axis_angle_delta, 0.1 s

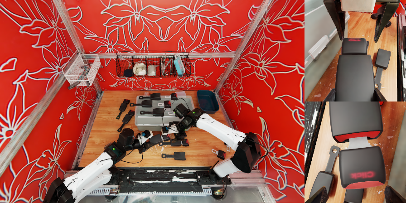R 206 -56 155, -9 44 -89, 97 24 2, 73. L 171 68 161, 31 -86 -40, -94 -34 -1, 48. Camera -129 66 887, 65 0 -76, 0 -100 0

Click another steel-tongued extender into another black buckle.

right position: -0.4 -1.9 2.3; rotation: 0.40 -0.43 -0.81 1.1; gripper: 7.3
left position: -3.4 3.6 -4.9; rotation: 0.18 0.17 -0.97 11.6; gripper: 0.4
